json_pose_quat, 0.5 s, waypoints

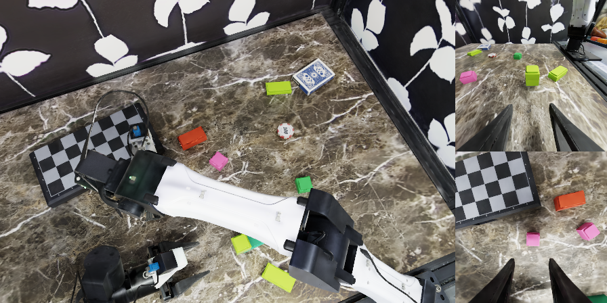R 392 59 93, 40 -4 -91, -12 -99 -2, 50. L 220 32 50, 2 -97 -26, -100 -2 2, 55. Camera 137 -8 759, 37 -13 -92, -36 -93 -1
{"right": {"position": [0.392, 0.059, 0.093], "rotation": [0.005, 0.976, -0.063, 0.208], "gripper": 0.050}, "left": {"position": [0.220, 0.032, 0.050], "rotation": [0.430, 0.571, -0.551, 0.432], "gripper": 0.055}}

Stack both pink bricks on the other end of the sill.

{"right": {"position": [0.399, 0.052, 0.068], "rotation": [0.022, 0.975, -0.071, 0.208], "gripper": 0.051}, "left": {"position": [0.220, 0.031, 0.051], "rotation": [0.428, 0.570, -0.556, 0.427], "gripper": 0.056}}
